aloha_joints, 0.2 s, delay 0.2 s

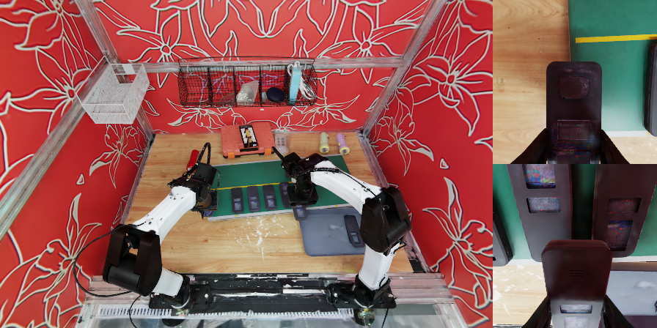R joints 33 109 88 -71 1 27, 296 -124 87, -3 -2 -100, 8 -100 2, 47. L joints -17 86 58 -47 -7 -18, 301 233 84, 28 3 -96, 5 -100 -2, 47. Camera -99 63 864, 61 2 -79, 0 -100 -2
[-0.290, 1.495, 1.008, -0.812, -0.116, -0.307, 0.50, 0.570, 1.909, 1.533, -1.243, 0.022, 0.480, 0.51]

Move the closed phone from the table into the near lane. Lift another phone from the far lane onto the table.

[-0.309, 1.174, 0.779, -0.851, -0.122, -0.297, 0.02, 0.374, 1.959, 1.660, -1.307, 0.013, 0.252, 0.04]
